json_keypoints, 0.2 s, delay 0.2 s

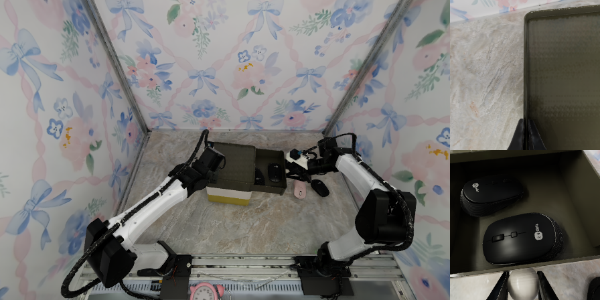R 326 -194 177, 17 76 -63, 97 -24 -3, 29. L 310 152 223, 69 -1 -72, -12 -99 -10, 5. Camera -112 85 859, 64 -1 -77, 0 -100 1
{"right": {"points": [306.0, -284.4, 252.9, 302.1, -187.8, 177.7, 349.8, -199.5, 176.3]}, "left": {"points": [227.3, 153.5, 310.2, 308.5, 140.2, 221.9, 311.5, 164.5, 224.5]}}

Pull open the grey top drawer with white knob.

{"right": {"points": [296.5, -310.6, 259.5, 295.2, -219.7, 177.8, 339.6, -231.3, 177.2]}, "left": {"points": [227.3, 153.6, 310.1, 308.7, 142.5, 222.1, 311.2, 162.2, 224.2]}}
